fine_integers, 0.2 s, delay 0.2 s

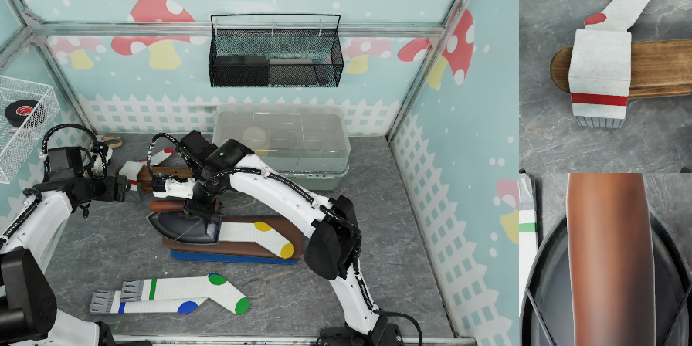R 291 102 199, 3 48 -88, 100 -9 -1, 27. L 413 333 155, 64 -11 -76, -16 -99 0, 83. Camera -114 -30 871, 61 -6 -79, -7 -100 2
29150,10229,19886,-20320,-18576,-5067,2670,41342,33305,15535,28827,-2382,10650,8350

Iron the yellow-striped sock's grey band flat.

29274,8054,18989,-20380,-18611,-4998,0,41324,33300,15545,28822,-2386,10669,8374
